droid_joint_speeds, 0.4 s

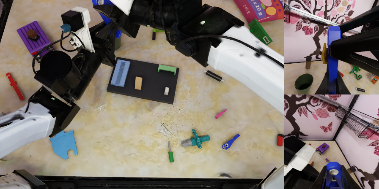R joints 40 103 95 -8 -21 -28, 378 102 339, 45 85 -25, 86 -35 37, 30. L joints -31 81 35 52 -4 -14, 378 95 267, 89 -44 11, -45 -86 24, 12. Camera -2 12 712, 41 1 -91, 1 -100 -1

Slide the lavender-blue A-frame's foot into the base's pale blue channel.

[-0.01, 0.00, -0.01, 0.03, -0.03, 0.01, 0.51, 0.00, -0.02, 0.01, -0.05, 0.00, 0.00, 1.00]
